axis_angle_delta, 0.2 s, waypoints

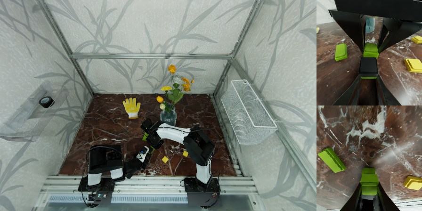R 224 -20 45, 4 11 -99, -60 -80 -11, 31. L 180 19 12, 73 -54 -41, -60 -80 -1, 31. Camera -120 -52 886, 64 0 -77, 1 -100 0

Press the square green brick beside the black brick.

right position: 0.1 0.2 0.3; rotation: 0.91 0.24 0.33 1.0; gripper: 1.8
left position: -0.1 -0.1 -0.2; rotation: 0.80 0.52 -0.31 1.2; gripper: 2.0
